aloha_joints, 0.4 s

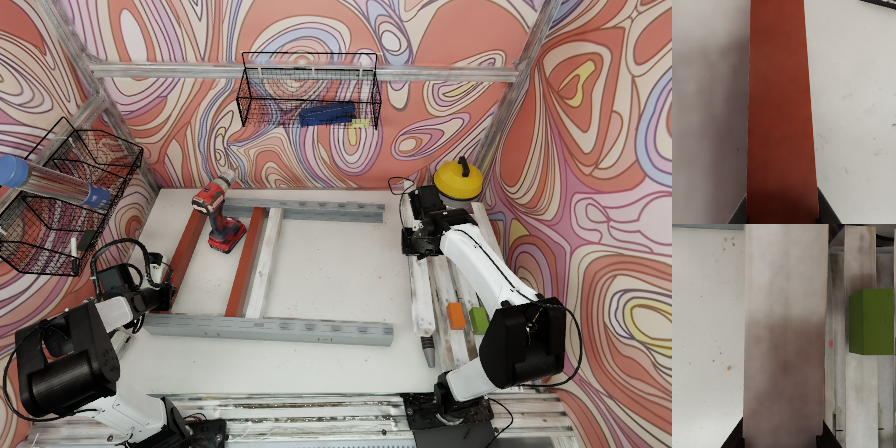R joints 6 85 73 -52 8 12, 351 -293 172, 43 -10 -90, -15 -99 3, 34. L joints 22 96 42 1 20 25, 372 393 35, 64 -10 -76, -16 -99 0, 30. Camera -118 -16 872, 63 -8 -77, -12 -99 1
[0.385, 1.671, 0.729, 0.013, 0.343, 0.432, 0.32, 0.110, 1.490, 1.268, -0.916, 0.146, 0.210, 0.37]

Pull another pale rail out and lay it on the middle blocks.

[0.386, 1.682, 0.730, -0.022, 0.309, 0.437, 0.00, -0.261, 1.304, 1.163, -1.005, -0.104, -0.199, 0.00]
